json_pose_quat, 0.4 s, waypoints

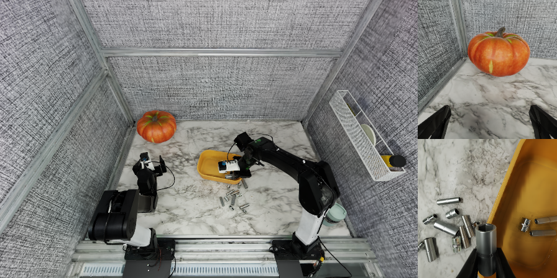R 293 -52 98, -7 40 -92, 99 17 -1, 19. L 366 350 124, 96 23 -18, 23 -97 0, 92. Camera -109 66 872, 63 0 -78, 0 -100 0
{"right": {"position": [0.293, -0.052, 0.098], "rotation": [0.159, -0.632, -0.747, -0.130], "gripper": 0.019}, "left": {"position": [0.366, 0.350, 0.124], "rotation": [0.077, -0.763, -0.089, -0.636], "gripper": 0.092}}

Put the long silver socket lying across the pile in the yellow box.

{"right": {"position": [0.341, -0.003, 0.072], "rotation": [0.189, -0.670, -0.697, -0.175], "gripper": 0.000}}
